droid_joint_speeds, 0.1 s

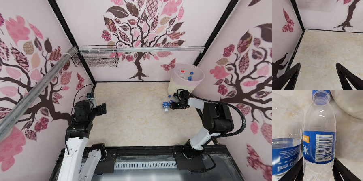R joints -6 103 58 -27 -11 -8, 368 -314 27, 32 16 -93, 9 -99 -14, 56. L joints 5 43 48 -38 1 0, 269 325 260, 84 7 -54, 8 -100 -1, 89. Camera -55 59 799, 64 -1 -77, -2 -100 0

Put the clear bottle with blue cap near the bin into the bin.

[0.09, -0.74, -0.08, -0.41, 0.04, -0.06, 0.58, 0.00, 0.00, 0.00, 0.00, 0.00, 0.00, 0.00]
